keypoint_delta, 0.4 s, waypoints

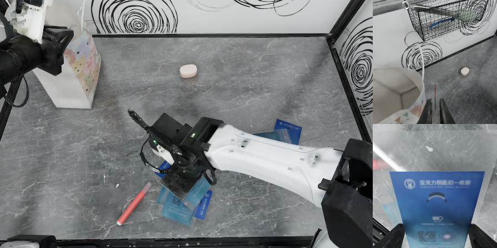R 7 655 193, -12 99 1, 61 6 79, 79. L -239 382 406, 35 37 86, 90 12 -42, 10. Camera 721, 1 88 47, 100 -1 0

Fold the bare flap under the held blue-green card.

R482528467565507486503498490 L449460514426523514440529492
